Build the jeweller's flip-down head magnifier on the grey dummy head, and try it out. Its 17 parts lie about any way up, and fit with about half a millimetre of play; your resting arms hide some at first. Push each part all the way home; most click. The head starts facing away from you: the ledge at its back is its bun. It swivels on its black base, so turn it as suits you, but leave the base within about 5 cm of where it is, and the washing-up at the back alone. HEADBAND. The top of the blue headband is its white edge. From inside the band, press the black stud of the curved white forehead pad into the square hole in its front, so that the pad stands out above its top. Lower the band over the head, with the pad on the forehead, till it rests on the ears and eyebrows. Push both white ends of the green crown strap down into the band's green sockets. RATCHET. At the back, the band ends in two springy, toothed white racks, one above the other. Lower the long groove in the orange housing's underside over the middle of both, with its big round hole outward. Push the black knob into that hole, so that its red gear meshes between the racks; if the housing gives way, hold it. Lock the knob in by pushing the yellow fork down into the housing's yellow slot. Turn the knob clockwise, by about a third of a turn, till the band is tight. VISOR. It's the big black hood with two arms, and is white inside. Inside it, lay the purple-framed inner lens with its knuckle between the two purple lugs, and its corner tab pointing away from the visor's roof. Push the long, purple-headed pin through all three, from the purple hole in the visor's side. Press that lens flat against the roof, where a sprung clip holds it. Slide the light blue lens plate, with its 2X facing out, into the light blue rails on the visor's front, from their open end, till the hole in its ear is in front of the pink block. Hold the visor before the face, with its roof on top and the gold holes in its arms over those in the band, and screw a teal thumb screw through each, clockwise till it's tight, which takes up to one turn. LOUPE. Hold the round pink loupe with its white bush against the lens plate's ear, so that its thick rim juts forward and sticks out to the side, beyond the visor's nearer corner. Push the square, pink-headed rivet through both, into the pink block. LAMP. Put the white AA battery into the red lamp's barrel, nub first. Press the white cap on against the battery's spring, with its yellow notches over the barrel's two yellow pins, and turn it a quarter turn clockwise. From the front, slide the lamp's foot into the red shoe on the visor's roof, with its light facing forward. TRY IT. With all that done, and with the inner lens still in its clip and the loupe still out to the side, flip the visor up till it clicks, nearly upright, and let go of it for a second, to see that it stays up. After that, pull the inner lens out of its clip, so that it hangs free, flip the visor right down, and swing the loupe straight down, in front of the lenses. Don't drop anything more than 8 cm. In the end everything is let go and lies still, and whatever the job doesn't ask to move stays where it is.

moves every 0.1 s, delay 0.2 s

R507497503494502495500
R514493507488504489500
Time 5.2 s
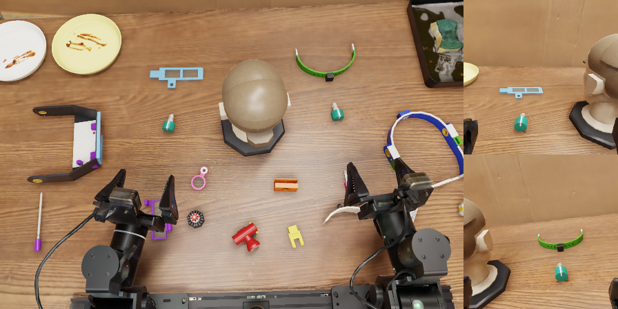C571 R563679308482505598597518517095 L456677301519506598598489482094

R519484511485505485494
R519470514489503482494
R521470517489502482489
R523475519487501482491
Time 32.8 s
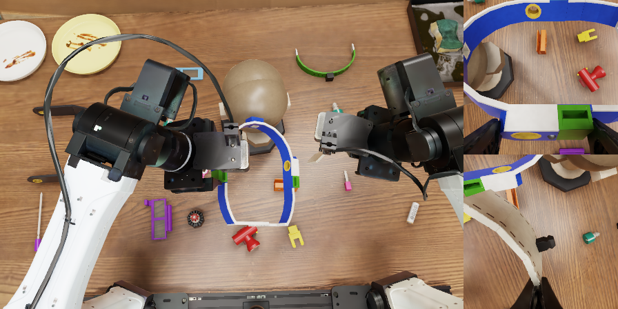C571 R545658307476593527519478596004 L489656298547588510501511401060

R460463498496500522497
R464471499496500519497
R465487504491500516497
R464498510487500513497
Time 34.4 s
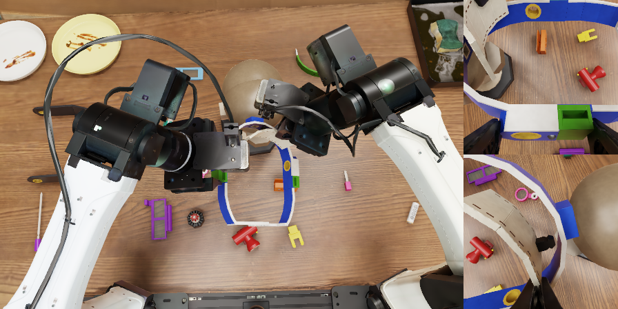C571 R516662315450586510526504596004 L489655298547588510501511401060

R495504500
R495504500
R495504500
R497502499
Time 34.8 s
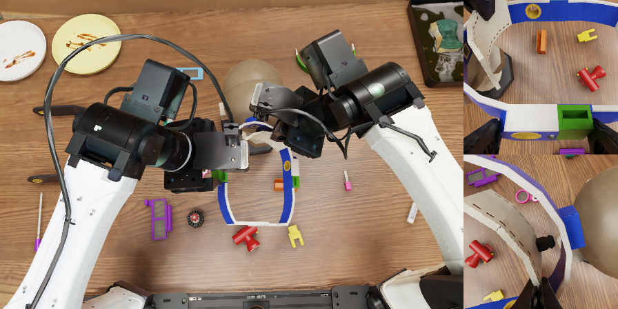C571 R514664315450586509526505596004 L489655298547588510501511401060

hold
R499498500
R499497500
R499497500
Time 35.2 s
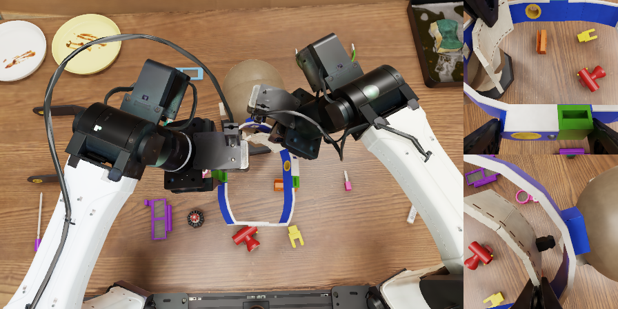C571 R513666315450586509526506596004 L489655298547588510501511401060

R499497500
R499497500
R499497500
R499497500
R499497500
R499497500
R499497500
R499497500
R499497500
R499498500
R499497500
R499497500
R500498500
R500498500
R500498500
R500498500
R500498500
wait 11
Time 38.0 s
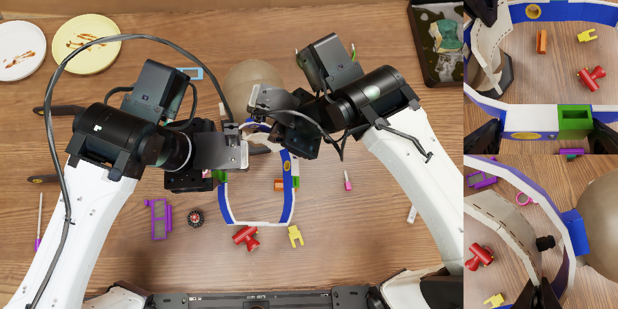C571 R513665314449586509526505596004 L489655298547588510501511401060

R499500500501500502497
R498499499502500504497
R500501497500500504497
R502507494
R503512496496501499497
R503514497496501498497
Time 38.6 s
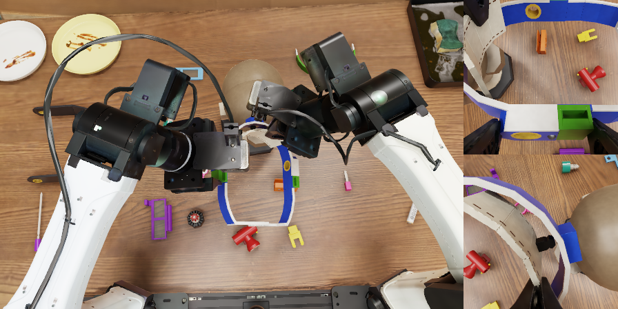C571 R512661315445582513525502597004 L489655298547588510501511401060

R503513498496501498497
R504513498496501498497
R503510499497501498497
R501507499
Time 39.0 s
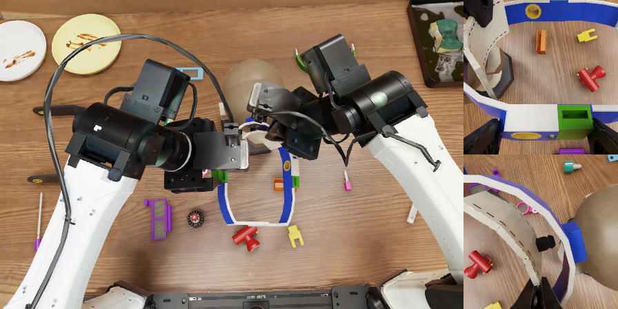C571 R512663314445582512525503597004 L489655298547588510501511401060

R501505500
R501504501
R501503501
R500502501
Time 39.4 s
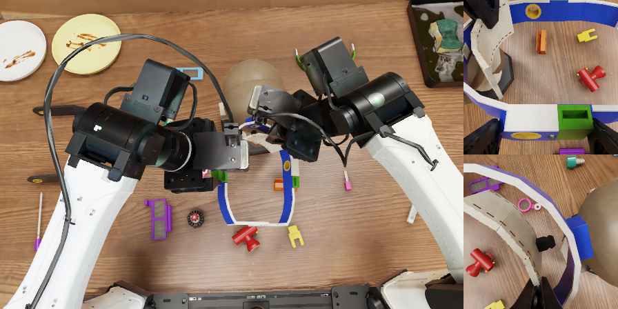C571 R512664314445583511526505596004 L489655298547588510501511401060

R500502501
R500502501
R500502501
R500502501
R501502501
R501502501
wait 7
R501500502
R501500504500500501497
R501500505
R501498506
R500496505
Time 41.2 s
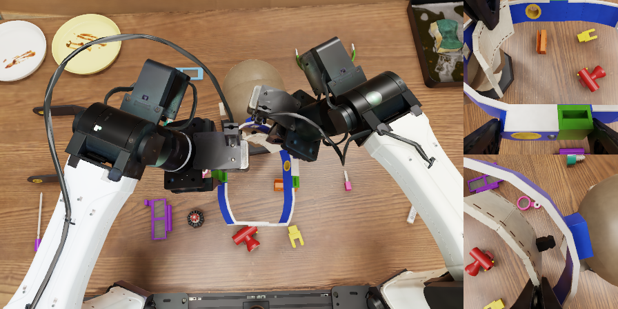C571 R512665314446584510526505596004 L489655298547588510501511401060

R499495504
R499493503502499502497
R499492502503499502497
R499492502503499502497
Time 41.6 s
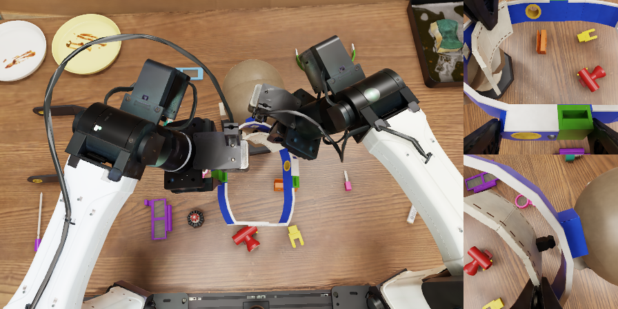C571 R513667315447584509527507596004 L489655298547588510501511401060

R499492502502499502497
R499493502502499502497
R498492502502499502497
R498493501
R498494501
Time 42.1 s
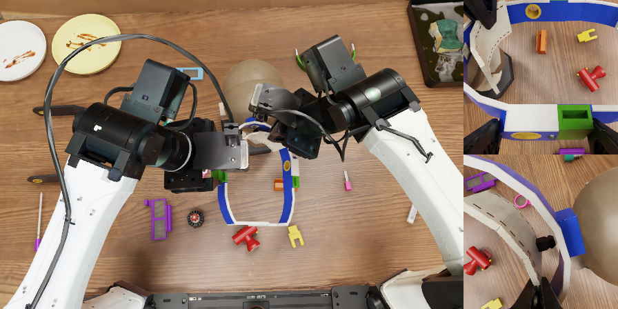C571 R513666315447584510527506596004 L489655298547588510501511401060

R499496500
R499497500
hold
hold
